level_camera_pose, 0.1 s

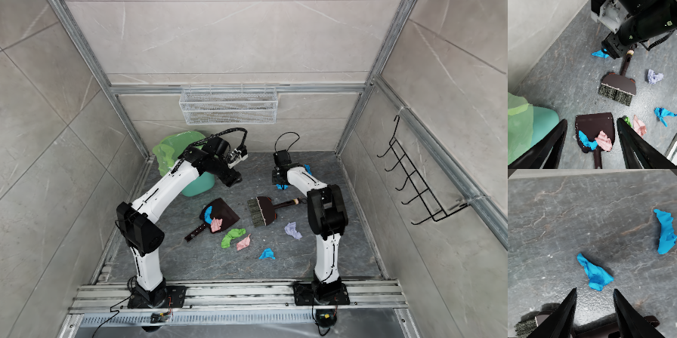R 139 819 614, 3 86 50, 100 -1 -4, 48. L -81 658 518, 42 83 37, 61 5 -79, 70. Camera 902, 0 77 64, 100 0 0
R535705404503586550600499496048 L480664379542583537561505421070

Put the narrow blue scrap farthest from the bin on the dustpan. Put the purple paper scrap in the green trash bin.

R542705409500585553600500501048 L488670376546583531549505413075
